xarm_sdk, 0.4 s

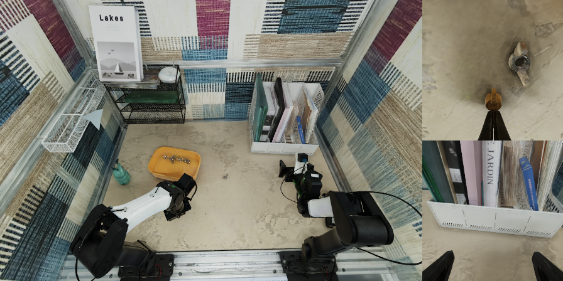R 377 -316 110, 97 -2 -22, -1 -100 3, 89. L 190 199 28, 10 6 -99, 43 -90 -1, 4. Camera -106 52 891, 62 0 -78, -2 -100 -1
right.set_servo_cartesian([376.9, -316.1, 110.2, 171.4, -76.9, 7.8])
right.set_gripper_position(850)
left.set_servo_cartesian([190.1, 198.9, 28.1, -179.2, -6.5, 25.1])
left.set_gripper_position(37)

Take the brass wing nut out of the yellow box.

right.set_servo_cartesian([376.9, -316.1, 110.3, 171.4, -76.9, 7.8])
left.set_servo_cartesian([191.2, 197.9, 30.2, -179.0, -6.3, 25.0])
left.set_gripper_position(0)
